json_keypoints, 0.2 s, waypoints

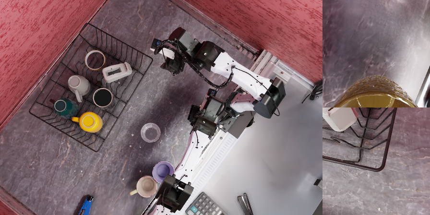R 339 -268 213, 54 18 -82, 34 -94 1, 74. L 97 -204 75, 11 -32 -94, -94 -34 0, 72. Camera 138 38 1352, 9 -12 -99, -80 -60 0
{"right": {"points": [274.0, -290.0, 311.2, 322.8, -223.6, 212.1, 354.6, -312.3, 213.1]}, "left": {"points": [83.1, -165.6, 187.9, 53.2, -220.0, 75.3, 139.9, -188.8, 75.0]}}

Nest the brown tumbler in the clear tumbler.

{"right": {"points": [273.9, -290.0, 311.2, 322.6, -222.9, 212.1, 354.8, -312.9, 213.2]}, "left": {"points": [83.2, -164.5, 199.8, 72.5, -212.0, 87.2, 120.6, -194.7, 87.0]}}
